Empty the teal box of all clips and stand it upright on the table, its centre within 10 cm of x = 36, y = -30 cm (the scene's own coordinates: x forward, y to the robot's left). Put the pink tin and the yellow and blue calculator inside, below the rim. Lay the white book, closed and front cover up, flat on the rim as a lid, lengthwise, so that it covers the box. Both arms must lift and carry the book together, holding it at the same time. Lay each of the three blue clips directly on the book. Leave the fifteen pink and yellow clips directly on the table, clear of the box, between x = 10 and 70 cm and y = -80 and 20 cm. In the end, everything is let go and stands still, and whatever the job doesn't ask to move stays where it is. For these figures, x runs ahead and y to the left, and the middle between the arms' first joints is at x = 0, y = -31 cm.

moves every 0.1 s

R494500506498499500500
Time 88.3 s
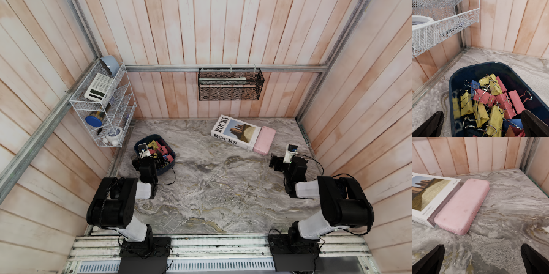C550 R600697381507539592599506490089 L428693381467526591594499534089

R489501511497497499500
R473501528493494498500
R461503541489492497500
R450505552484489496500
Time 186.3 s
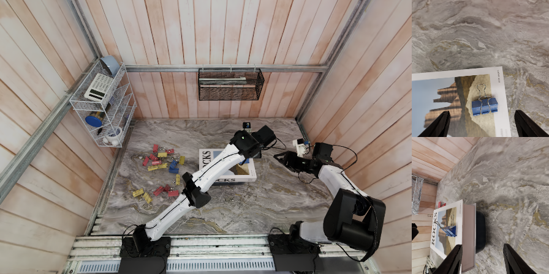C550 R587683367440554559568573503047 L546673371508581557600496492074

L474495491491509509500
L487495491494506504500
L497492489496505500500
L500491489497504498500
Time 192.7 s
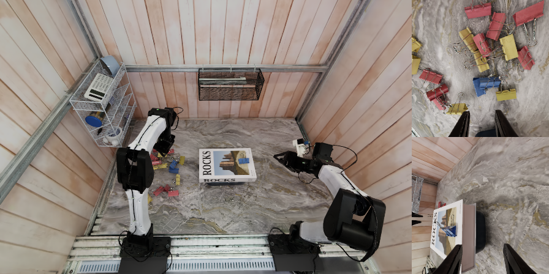C550 R587683367440554559568573503047 L453688376484599497532507595028

L503521514507499498500
L502519514507499499500
L502516515507499499500
L502511516507500499500
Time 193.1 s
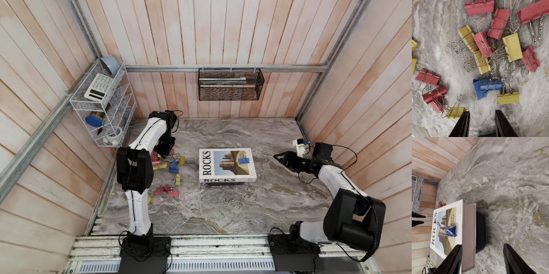C550 R587683367440554559568573503047 L453691376485599497531507595028

L502506516507500499500
L502503515507500499500
L501502511505500499500
L501501507503500500500
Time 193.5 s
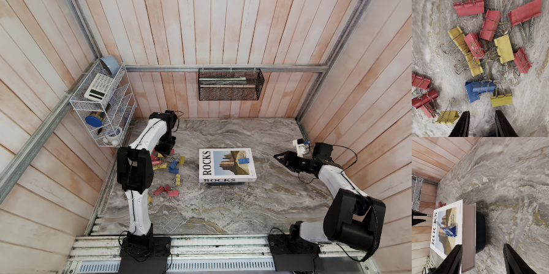C550 R587683367440554559568573503047 L453693379485599502531503595028

L500500504
hold
hold
hold
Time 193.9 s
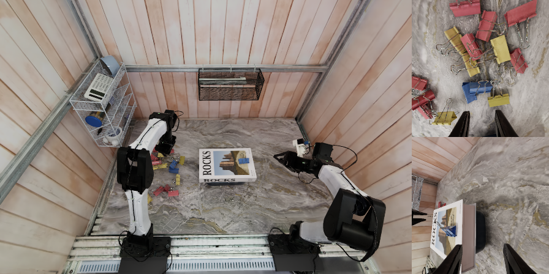C550 R587683367440554559568573503047 L454693380486599504531501595028

hold
L499505499
L498510499
L497522499
L496531500
L496534502
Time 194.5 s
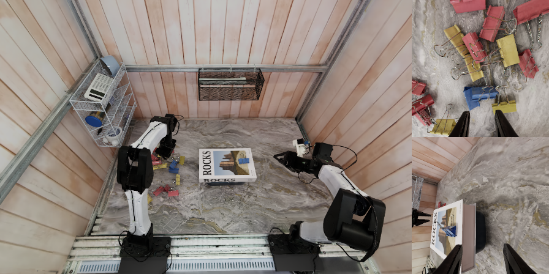C550 R587683367440554559568573503047 L453699378485599501530503595028

L497534505
L499531508
L499531508
L500527507
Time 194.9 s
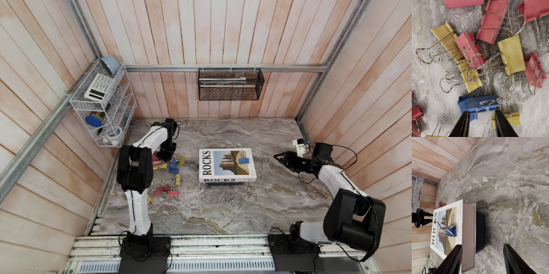C550 R587683367440554559568573503047 L452706380486599504530500595028

L499525504
L499521502
L499517500
L499515499
